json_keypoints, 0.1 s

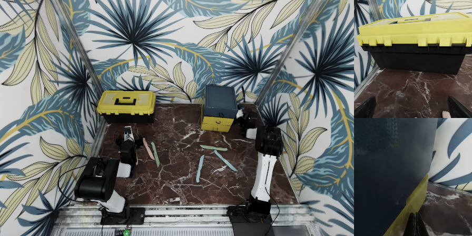R 616 -334 50, 88 42 -22, 43 -90 0, 2. L 392 317 123, 95 23 -20, 21 -97 -11, 93. Camera -105 59 902, 62 -2 -78, -1 -100 1
{"right": {"points": [509.9, -384.3, 76.1, 611.0, -324.2, 50.0, 620.6, -344.5, 49.9]}, "left": {"points": [277.6, 288.9, 146.9, 403.8, 261.7, 116.4, 379.7, 371.7, 128.7]}}

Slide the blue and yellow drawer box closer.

{"right": {"points": [514.1, -338.5, 78.3, 606.1, -265.2, 52.0, 618.6, -284.5, 51.9]}, "left": {"points": [277.6, 288.9, 147.0, 403.8, 261.8, 116.4, 379.7, 371.7, 128.7]}}
